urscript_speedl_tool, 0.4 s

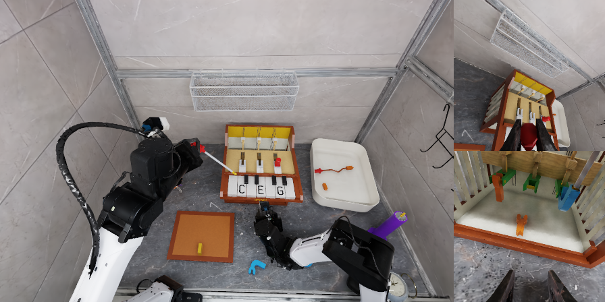R 132 825 424, -4 35 94, 98 -15 10, 37. L -98 408 404, 27 26 93, 79 -61 -6, 17. Camera 877, -2 73 68, 100 2 0

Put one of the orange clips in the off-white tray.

speedl(in_tool([0.007, -0.037, 0.062, 0.00, -0.02, 0.13]), a=5) # right
rq_move(152) # right
speedl(in_tool([0.000, 0.000, 0.000, 0.00, 0.00, 0.00]), a=5) # left
rq_move(255) # left
